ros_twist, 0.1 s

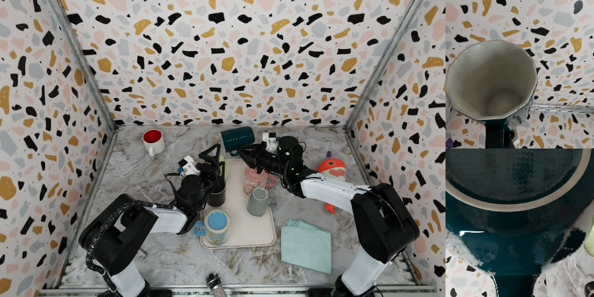R 420 -9 222, 56 80 -21, -7 -20 -98, 14. L 393 63 227, 91 -41 8, -1 16 99, 94. Camera -120 64 882, 64 -2 -77, -1 -100 1

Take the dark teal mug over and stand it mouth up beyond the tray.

right_twist: {linear: {x: 0.003, y: 0.005, z: 0.000}, angular: {x: 0.00, y: 0.00, z: 0.00}}
right_gripper: {position: 0.000}
left_twist: {linear: {x: -0.004, y: -0.004, z: -0.001}, angular: {x: 0.00, y: 0.00, z: 0.00}}
left_gripper: {position: 0.095}
